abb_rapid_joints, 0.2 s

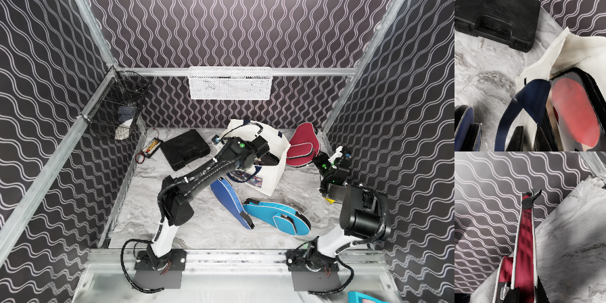R joints -19 93 36 46 -19 47, 442 -397 156, 98 2 -19, -14 -63 -76, 11. L joints -52 119 123 -82 -44 -99, 357 38 234, 63 32 -71, 67 -67 30, 11. Camera -123 38 883, 62 0 -79, 0 -100 0
T_ROB_R: MoveAbsJ [-19.0,93.2,36.1,46.1,-19.2,47.1], vmax, fine, tool0;
T_ROB_R: g_MoveTo 11.2;
T_ROB_L: MoveAbsJ [-52.5,119.1,123.3,-82.4,-43.8,-99.1], vmax, fine, tool0;
T_ROB_L: g_MoveTo 11.5;

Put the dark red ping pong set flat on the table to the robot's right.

T_ROB_R: MoveAbsJ [-20.8,103.6,34.9,62.3,-20.2,67.9], vmax, fine, tool0;
T_ROB_R: g_MoveTo 0.0;
T_ROB_L: MoveAbsJ [-52.3,119.2,123.4,-83.5,-44.1,-98.9], vmax, fine, tool0;
T_ROB_L: g_MoveTo 5.8;
